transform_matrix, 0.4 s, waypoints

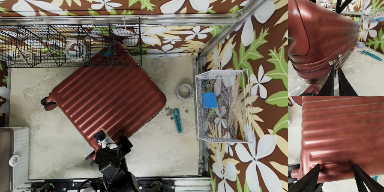R 320 -104 259, 48 31 -82, 53 -85 0, 76. L 220 -102 118, 97 -23 -3, -23 -97 0, 7. Camera 449 -241 933, 7 0 -100, -2 -100 0
right matrix: 0.694 0.534 0.483 0.320 0.436 -0.845 0.309 -0.104 0.573 -0.004 -0.819 0.259; gripper: 0.076
left matrix: 0.030 -0.228 0.973 0.220 -0.011 -0.974 -0.227 -0.102 0.999 -0.004 -0.032 0.118; gripper: 0.007

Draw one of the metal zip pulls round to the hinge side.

right matrix: 0.724 0.524 0.449 0.313 0.440 -0.852 0.283 -0.112 0.531 -0.008 -0.848 0.252
left matrix: 0.009 -0.310 0.951 0.204 -0.025 -0.950 -0.310 -0.048 1.000 -0.021 -0.017 0.119; gripper: 0.000
